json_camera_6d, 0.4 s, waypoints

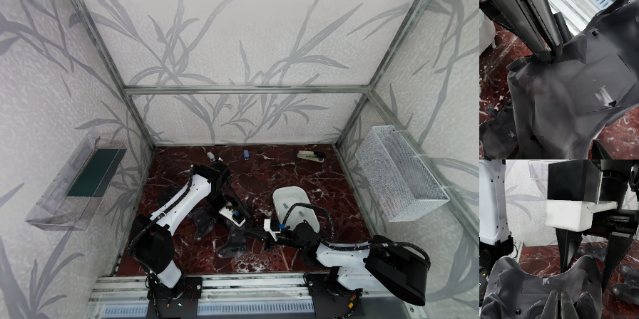R 33 256 701, -99 -16 6, 16 -78 61, 2. L -34 237 751, 41 79 45, -66 60 -45, 53. Camera 912, 0 -62 -79
{"right": {"position": [0.033, 0.256, 0.701], "rotation": [0.054, -0.608, -0.792, 0.162, -0.777, 0.608], "gripper": 0.002}, "left": {"position": [-0.034, 0.237, 0.751], "rotation": [0.628, 0.115, -0.770, -0.661, 0.601, -0.449], "gripper": 0.053}}

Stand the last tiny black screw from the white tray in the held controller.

{"right": {"position": [0.030, 0.252, 0.699], "rotation": [0.058, -0.598, -0.799, 0.163, -0.784, 0.599], "gripper": 0.000}, "left": {"position": [-0.034, 0.237, 0.751], "rotation": [0.630, 0.111, -0.768, -0.660, 0.599, -0.454], "gripper": 0.012}}
